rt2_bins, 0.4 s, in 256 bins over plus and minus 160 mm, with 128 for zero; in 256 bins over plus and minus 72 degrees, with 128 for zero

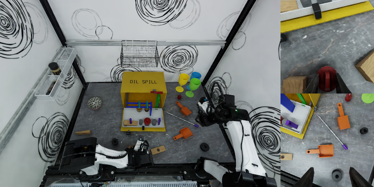R 244 -312 229, 43 16 -89, 35 -94 0, 63. L 128 50 38, 62 -21 -75, -31 -95 1, 28. Camera -119 63 901, 64 -2 -77, -1 -100 1

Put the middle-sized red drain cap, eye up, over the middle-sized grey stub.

0 128 128 128 128 128 128 76 128 128 128 128 128 128 176
